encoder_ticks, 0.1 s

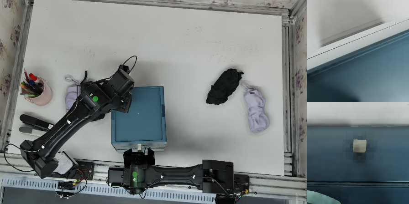R joints 93 101 74 -61 37 -95, 82 26 113, 61 7 -79, -12 99 -1, 57. L joints -41 87 92 -77 0 -29, 239 94 236, 26 -21 -94, -23 -96 15, 4. Camera -83 -37 1455, 26 2 -97, 8 -100 0
3103,3196,2896,1353,2467,972,57,1577,3033,3099,1175,2047,1716,4

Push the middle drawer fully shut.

3151,3192,2971,1235,2427,1031,56,1577,3053,3077,1181,2048,1716,3
